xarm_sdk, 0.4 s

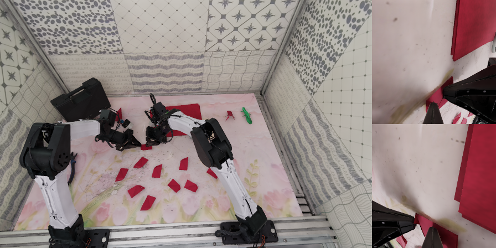R 389 93 15, -9 64 -76, 7 -76 -65, 0. L 386 135 20, 7 -71 -70, 5 -70 72, 0. Camera -106 -68 794, 62 -3 -79, -5 -100 0
right.set_servo_cartesian([389.4, 93.5, 15.2, -139.7, 1.4, 6.2])
right.set_gripper_position(0)
left.set_servo_cartesian([385.8, 135.2, 20.0, 134.2, -1.0, 5.0])
left.set_gripper_position(0)

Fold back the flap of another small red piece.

right.set_servo_cartesian([379.9, 82.5, -11.4, -144.2, 4.0, 5.3])
left.set_servo_cartesian([387.2, 126.1, 13.0, 136.8, -3.0, 3.9])
